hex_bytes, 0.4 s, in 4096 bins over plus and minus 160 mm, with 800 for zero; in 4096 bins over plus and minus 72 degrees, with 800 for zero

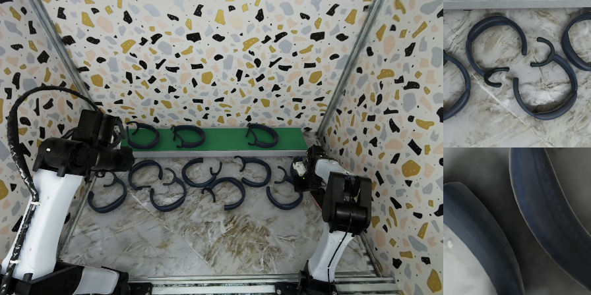R 347 849 534, -2 98 21, 98 -1 18, 40. L -293 523 427, -1 81 59, 100 0 2, 41. Camera 876, 0 74 68, 100 0 0

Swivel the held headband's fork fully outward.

8058006F67FB80B80991880080080080080080090A
